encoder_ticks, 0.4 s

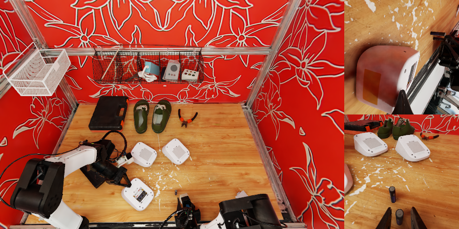R joints 98 94 16 10 71 66, 134 -91 43, 93 23 -30, 25 -97 2, 25. L joints -11 94 50 -57 44 15, 192 146 67, -27 -66 -70, -25 -65 71, 0. Camera -110 -45 873, 67 0 -75, 0 -100 0
3160,3120,2232,2159,2853,2800,25,1923,3118,2613,1397,2547,2220,0

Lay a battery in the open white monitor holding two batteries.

3162,3154,2231,2193,2852,2813,26,1922,3125,2605,1406,2519,2221,0
